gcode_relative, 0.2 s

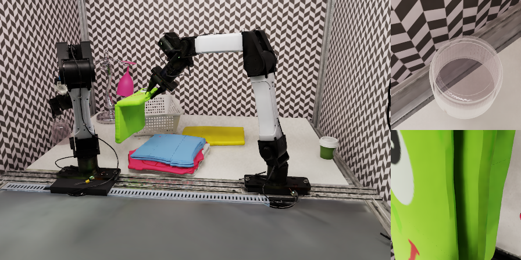R 216 136 242, 10 68 -73, -12 -72 -69, 16. L 254 491 145, 39 56 -73, 81 -59 -1, 88. Camera -955 -148 541, 93 10 -34, 10 -99 0

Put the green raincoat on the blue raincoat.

T1 G91 G1 X-9.6 Y-8.4 Z-19.0 A0.3 B-0.1 C0.2 S0.0
T2 G91 G1 X0.0 Y0.0 Z0.0 A0.0 B0.0 C0.0 S89.2
